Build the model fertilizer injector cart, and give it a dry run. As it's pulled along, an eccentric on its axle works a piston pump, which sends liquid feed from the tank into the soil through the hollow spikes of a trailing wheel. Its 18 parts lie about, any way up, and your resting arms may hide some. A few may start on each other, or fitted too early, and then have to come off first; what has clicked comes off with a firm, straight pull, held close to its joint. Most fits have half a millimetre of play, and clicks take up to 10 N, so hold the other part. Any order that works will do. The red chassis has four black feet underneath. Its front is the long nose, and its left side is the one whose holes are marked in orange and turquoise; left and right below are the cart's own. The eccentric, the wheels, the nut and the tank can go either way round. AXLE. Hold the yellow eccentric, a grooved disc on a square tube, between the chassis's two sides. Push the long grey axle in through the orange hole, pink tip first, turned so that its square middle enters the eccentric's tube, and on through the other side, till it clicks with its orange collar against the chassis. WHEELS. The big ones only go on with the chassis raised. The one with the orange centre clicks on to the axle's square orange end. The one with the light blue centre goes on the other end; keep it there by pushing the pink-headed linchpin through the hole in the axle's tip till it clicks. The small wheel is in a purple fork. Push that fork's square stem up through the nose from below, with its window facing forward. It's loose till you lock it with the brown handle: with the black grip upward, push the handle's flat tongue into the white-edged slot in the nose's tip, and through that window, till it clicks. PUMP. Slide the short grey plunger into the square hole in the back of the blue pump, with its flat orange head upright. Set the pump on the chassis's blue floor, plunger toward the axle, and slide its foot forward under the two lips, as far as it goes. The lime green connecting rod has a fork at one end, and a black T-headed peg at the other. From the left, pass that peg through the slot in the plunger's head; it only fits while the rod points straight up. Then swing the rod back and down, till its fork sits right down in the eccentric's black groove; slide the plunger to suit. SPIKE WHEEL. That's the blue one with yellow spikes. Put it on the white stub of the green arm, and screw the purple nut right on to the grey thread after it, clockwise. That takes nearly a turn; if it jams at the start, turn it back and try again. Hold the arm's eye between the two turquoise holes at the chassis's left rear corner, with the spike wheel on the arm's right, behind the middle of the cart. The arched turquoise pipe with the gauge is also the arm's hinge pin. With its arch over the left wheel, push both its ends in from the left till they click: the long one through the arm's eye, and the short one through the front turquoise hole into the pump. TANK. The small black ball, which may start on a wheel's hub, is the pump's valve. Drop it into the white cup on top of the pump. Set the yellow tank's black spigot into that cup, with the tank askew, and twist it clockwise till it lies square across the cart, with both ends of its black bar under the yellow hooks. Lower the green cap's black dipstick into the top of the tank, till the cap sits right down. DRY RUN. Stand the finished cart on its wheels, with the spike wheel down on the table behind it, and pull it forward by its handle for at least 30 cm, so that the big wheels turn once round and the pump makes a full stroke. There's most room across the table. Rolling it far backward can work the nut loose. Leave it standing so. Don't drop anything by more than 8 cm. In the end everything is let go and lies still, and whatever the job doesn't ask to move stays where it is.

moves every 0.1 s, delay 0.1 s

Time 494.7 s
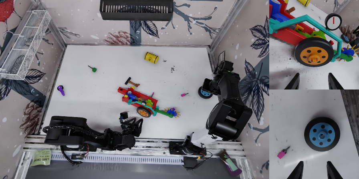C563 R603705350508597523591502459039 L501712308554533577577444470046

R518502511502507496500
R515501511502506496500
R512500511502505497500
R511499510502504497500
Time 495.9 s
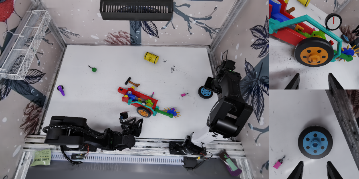C563 R608706353513596524588499453039 L501712308554533577577444470046

hold
R500505500
R501509501
R502518503
R502526503498500501500
R501525501497500501500
R500523500
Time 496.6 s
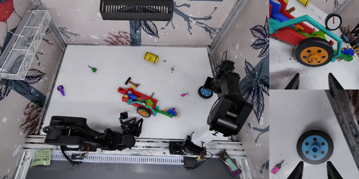C563 R609711355513596524588499453039 L501712308554533577577444470046

R501519500
R500519500
R500517499
R499516498
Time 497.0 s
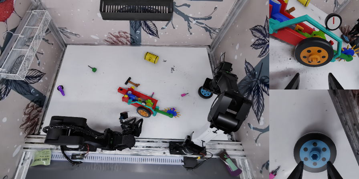C563 R610715356514596524588499453039 L501712308554533577577444470046

R499514498
R499515497
R499515497
R499515496
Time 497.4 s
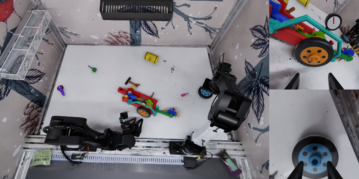C563 R610717357514596524588499453039 L501712308554533577577444470046

R499514496
R499512496
R498510495
R498508495
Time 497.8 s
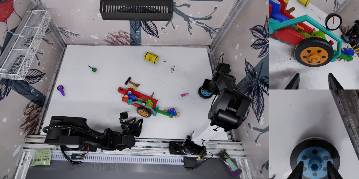C563 R611719357514596524588499453039 L501712308554533577577444470046

R498508494
R497508494498500502500
R497507494498500502500
R497507494
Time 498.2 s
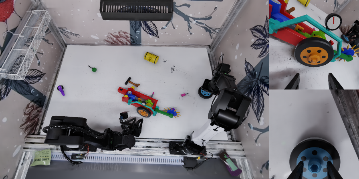C563 R611719357514596524588499452039 L501712308554533577577444470046

R498504497
R498502498
hold
hold
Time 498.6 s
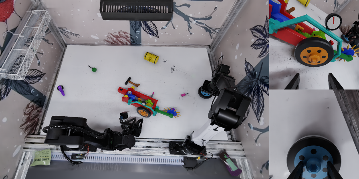C563 R610720356513597523588499452039 L501712308554534577577444470046

hold
R500500499499499500460
R499500499499499500460
R500500499499500500479
R500500499499500500478
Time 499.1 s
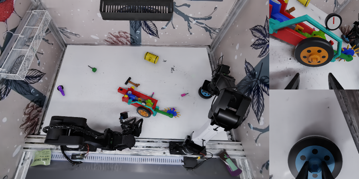C563 R610720356513597523588499452022 L501712308554534577577444470046

R500500500500500500478
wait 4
R500494499 L496499504500498500500
R500489499 L492498508500496500500
R495480500502498499490 L483496516500493500500
R491471500504496498490 L474494524500489500500
R480466502509490495490 L467490530500485499500
R470463504515485493490 L466488532500484498500
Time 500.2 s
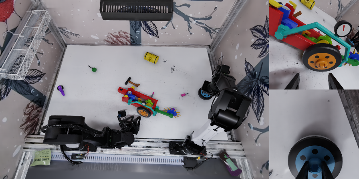C563 R608718354512597521589499454022 L496712314547534581580445476046

R461467504518481491490 L464489533500483499500
R460471505519480491490 L462490534500482500500
R461471509521481491490 L461490533500482500500
R463470512522481491490 L461490532500483500500
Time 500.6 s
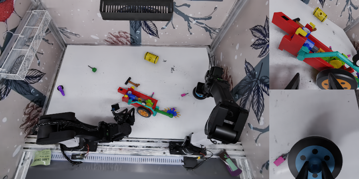C563 R594712351513593535596497472022 L486709325533534588582444491046

R463468513523481491490 L461491531501483500500
R463467514524481491490 L461491531501483500500
R462467513524481491490 L462491531501483500500
R461466512524481491490 L462489531501484500500
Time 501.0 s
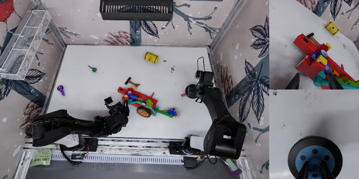C563 R581707351509586551599494492022 L475707336517534592583444505046

R462465512525481491490 L464488530501484500500
R462464512525482491490 L466486530501485500500
R462464512525482492490 L469485531501486500500
R461463512525482492490 L471483532501486499500
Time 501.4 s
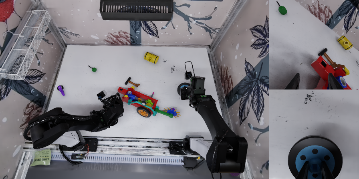C563 R567702350503576565598486512022 L463706347499535594581446521046

R461462511525483492490 L478481534500489499500
R460461510526483493490 L483482535498493500500
R460460509526483494490 L499483534494502504500
R460459509526483494490 L512486532490511507500
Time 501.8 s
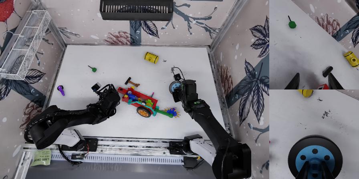C563 R554698350494566575592475530022 L456701358488535593578445531046

R459458509527483495490 L525488527487519508500
R458457508527483495490 L530490524485523509500
R458456507527483496490 L531491520485525509500
R458454507527483497490 L531492518485526509500
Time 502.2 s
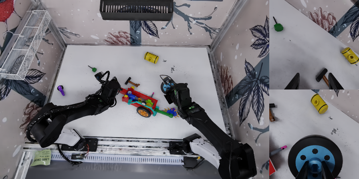C563 R541693350482555581582462544022 L464696367502545589586453522046

R458453506527483497490 L530492515486527509500
R457454505527483498490 L529490513487528508500
R458457504525484498490 L528488511488529507500
R461459503524485498490 L528487510489529505500
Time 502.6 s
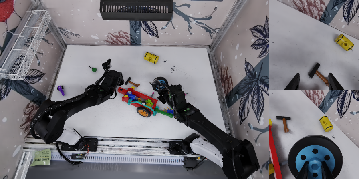C563 R528687350469544584569449552022 L472692373519556581592462505046

R474464504520490501490 L526486507491529504500
R485466505516495503490 L525485505492529503500
R493470505513498505490 L522484503493529502495
R494473504511499506490 L521482502494528500495
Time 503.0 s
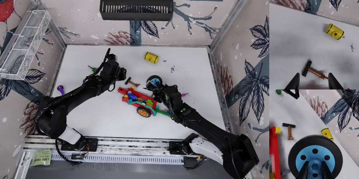C563 R523685351463538585562442553022 L478688376536563569592465484044

R494475503510499506490 L520479501496529499500
R495476503509499506490 L520478499496530497500
R496479502508499505490 L518475497498531496500
R497483502506500504490 L517474495499531495500
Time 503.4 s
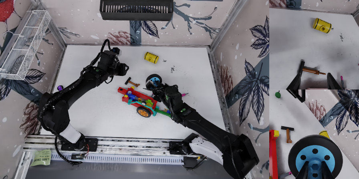C563 R522682351462533586563441551022 L482683378553565555585463463042

R498487501504500504490 L515472493500530493500
R499491500503500503490 L514470492501530492500
R501495500 L511468490503530490500
R501498500 L509466488504530488500
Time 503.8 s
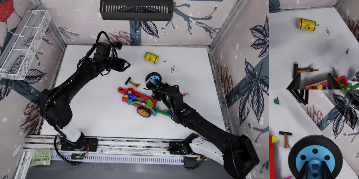C563 R521678352461528588564440548022 L485676379569561539570458442042

L510466484504530487500
R501503500 L513466481505530487500
R501503500 L522475474504527489495
R501503500 L529483468502524491495
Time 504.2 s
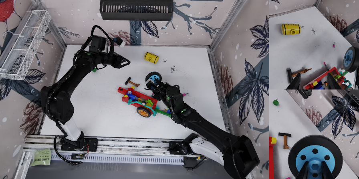C563 R521678352461528588564440548022 L487669376582552522549455425040

R501502500 L534492465501520493500
L539497464500518495500
L530497473500513496500
L525500477500511497500
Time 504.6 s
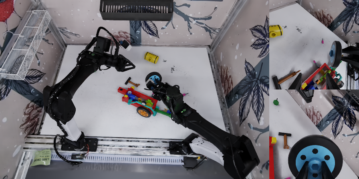C563 R521678351461528588564440548022 L497669366586550508534454418038

L521500481500509497500
L522501481500508497500
L519500484500507497500
L517499486500507497500
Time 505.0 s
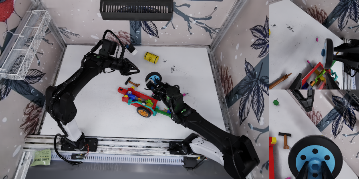C563 R521678351461528588565440548022 L502670361587550502529453416038

L514497489500506497500
L513498490500505497500
L513498490500505497500
L513498490500505497500
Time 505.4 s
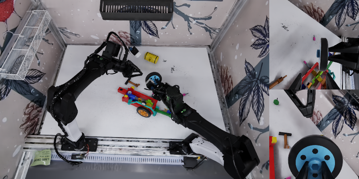C563 R522678351461528587564441548022 L505671359587550500526454415038

L512498490500505497500
L512498490500505497500
L511499491499505497500
L508498493499504497500
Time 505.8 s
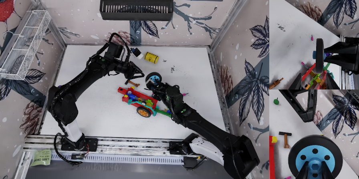C563 R522678351461528587564441548022 L507671357587549498524454415038

L506498495499503497500
L505496495500503497500
L505496495500503497500
L505496495499503497500
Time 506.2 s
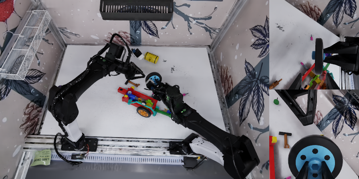C563 R522678351461528587564441548022 L507672357587549498524454415038

L505496495499503497500
L504496496499502498500
L502497497
L501498499
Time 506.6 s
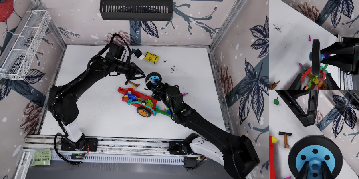C563 R522678351461528587564441548022 L508671356588548495521453414038

hold
hold
hold
L504501501
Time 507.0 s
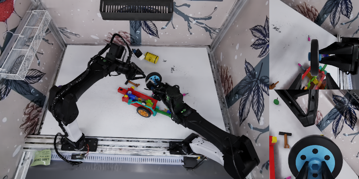C563 R522678351461528587564441548022 L508671355588547495521452414038

L508503500
L513506500
L515507501
L514508503
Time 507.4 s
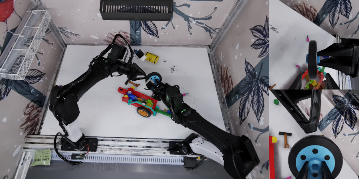C563 R522678351461528587564441548022 L512672354588546493519451415038

L508507505
L506506506502498501500
L505505506502497501500
L507506505502498501500
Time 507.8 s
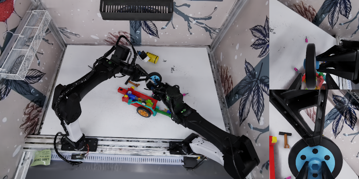C563 R522678351461528587564441548022 L515673354589546493518451415038

L507507504502498501500
L506508504502498502500
L505507505502497502500
L502506505501497502500
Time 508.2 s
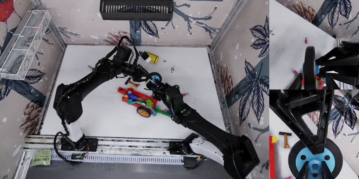C563 R522678351461528587564441548022 L517674354589546493518452414038

L500505505501497502500
L499505505501497502500
L499505504501497502500
L499505504501498502500
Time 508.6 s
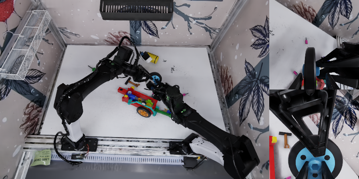C563 R522678351461528587564441548022 L518674354589546493519452414038

L499504503
L499503502
hold
hold
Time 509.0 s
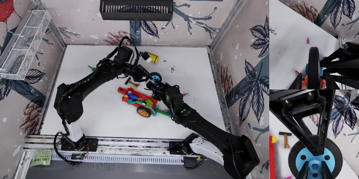C563 R522678351461528587564441548022 L517675355588547495520453414038

hold
L500500500500500500463
L500500500500500500463
L500500500500500500485
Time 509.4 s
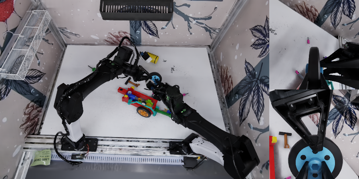C563 R522679351461529587564441548023 L517675355588547495520453414016

L499500500501500500486
L500500500501500500486
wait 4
R499500500500500500514
R499500501500500500505
R500499501
L500496500
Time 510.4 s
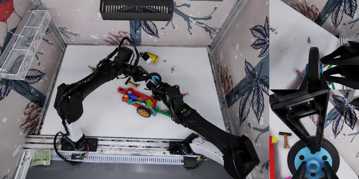C563 R521679351460529587564441549027 L517676355588548496521453414016

L500496499
L500496499
L500496499
R502498495 L500496499
R504497490 L500496499
R510494480 L500496499
R515493473 L500497499
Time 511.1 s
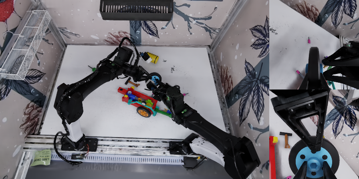C563 R522675350460526588565440547027 L517676355588548496521454414016

R515510470491498499500 L500497499
R514531472482496497500 L500497499
R511550476473493496500 L500497499
R508556477469490497500 L500497500
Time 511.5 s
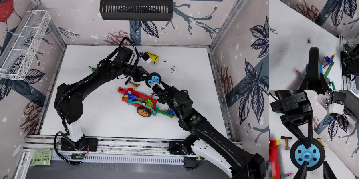C563 R526671342457527586566445550027 L517676355588548495521453414016

R505554475468488499500 L500497500
R502547472468486501500 L500497500
R500541470469485503500 L500497500
R500539469469485504500 L500497500
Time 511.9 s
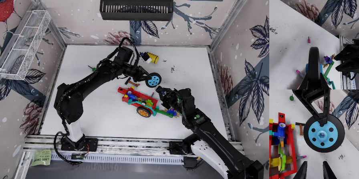C563 R530683338451547573563461567027 L517676355588548495521453414016

R499540468468485505500 L500497500
R499541466468484505500 L500497500
R497531471476487504500 L500497500
R496526471478487504495 L500497500
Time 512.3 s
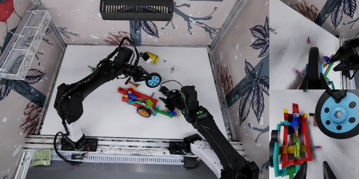C563 R532692333442560555559484579027 L517676355588547495520453414016

R496522473480487504495 L500497500
R498522475480488503500 L500498500
R498518477484490502500 L500497500
R497516477486491503500 L500498500
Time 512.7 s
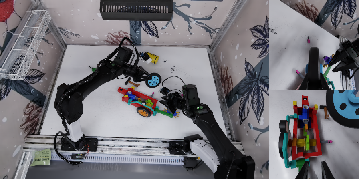C563 R532697330437565541553498585023 L517676355588547495520453414016

R498514479487492503500 L500498500
R500514480487493503500 L500498500
R499514480487493502500 L500498500
R499513480487492503500 L500498500
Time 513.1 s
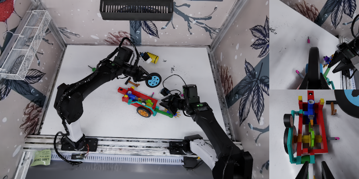C563 R532699328434567534550505587023 L517676355588547495520453414016

R499513480487493503500 L500498500
R499510482489494502500 L500498501
R497507483491495502500 L500498500
R497505485493496502500
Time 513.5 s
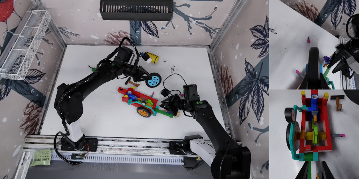C563 R532701326432568529547510588023 L517676355588547495520453414016

R497505486493496502500
R498506486493496502500
R498506486493496502500
R498505488494497501500
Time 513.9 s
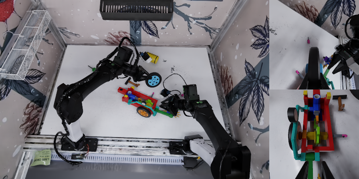C563 R532701325431568526545512588023 L517675355588547495520453414016

R499503491496498501500
R499502494
R500502497
R500502499
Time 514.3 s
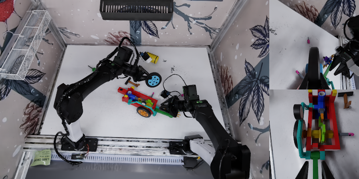C563 R531702323430568522543516589023 L517675355588547495520453414016

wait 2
R497505501
R494508502
R488514504
R484518506
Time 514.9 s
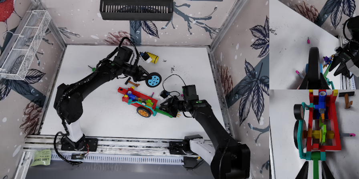C563 R530703323429567521542517589023 L517675355588547495520453414016

R488515508501503499500
R490512511502504499500
R491510512503504499500
R491511511503504499500
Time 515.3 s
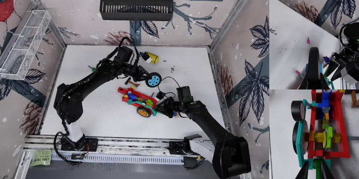C563 R525707323428567519541518590023 L517675355588547495520453414016

R494510509502504498500
R495508509503504498500
R495507509502503499500
R494509509502503499500
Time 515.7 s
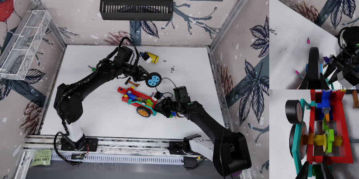C563 R523709324428567520541517589023 L517675355588547495520453414016

R495510508502503498500
R496511507502503497500
R497509506502503498500
R498506506502503498500
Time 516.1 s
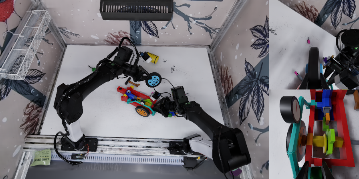C563 R521711325429567520541517590023 L517675355588547495520453414016

R500505505501503498500
R501505503501503498500
R501505503501503498500
R501505503501503498500
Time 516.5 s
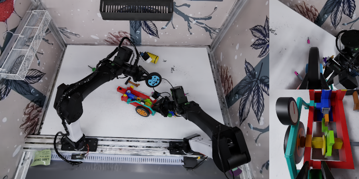C563 R521711326429567521542516589023 L517675355588547495520453414016

R501505502500503498500
R502504502
R502504500
R502503500
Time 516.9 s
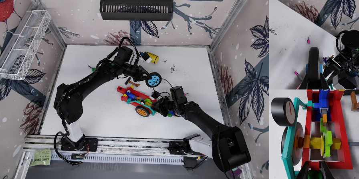C563 R521712327430567523544515589023 L517675355588547495520453414016

R501503499
R501503498
R501503498
R501503498
